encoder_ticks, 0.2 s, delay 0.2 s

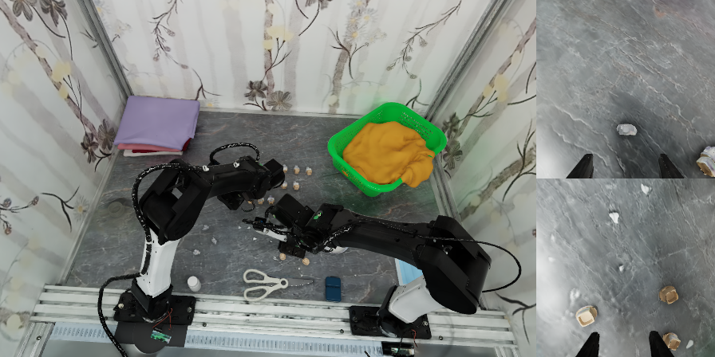R joints 57 88 53 -35 5 -23, 191 -32 61, 25 23 -94, 96 -22 20, 38. L joints -40 117 80 -59 -39 -104, 342 162 53, 36 55 -75, 86 -51 3, 43. Camera -155 18 877, 56 1 -83, 5 -100 2
2699,3048,2653,1647,2105,1788,38,1592,3374,2955,1371,1601,869,43

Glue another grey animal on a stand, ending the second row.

2671,3084,2690,1576,1978,1603,38,1587,3414,2965,1361,1551,846,44
